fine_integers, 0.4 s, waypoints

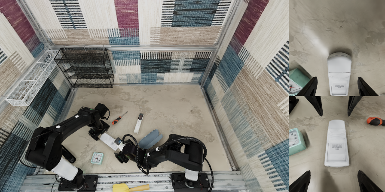R 170 89 48, 48 68 -56, 82 -58 -1, 77. L 255 211 64, -1 0 -100, 82 -58 -1, 67. Camera -114 -61 890, 64 0 -77, -2 -100 -1
17035,8925,4755,-21688,-11117,-11502,7704,25476,21128,6443,-27834,-14452,154,6659

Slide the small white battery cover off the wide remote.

18148,10063,3205,-21741,-11154,-11475,7784,25426,21146,6382,-27825,-14447,168,6568
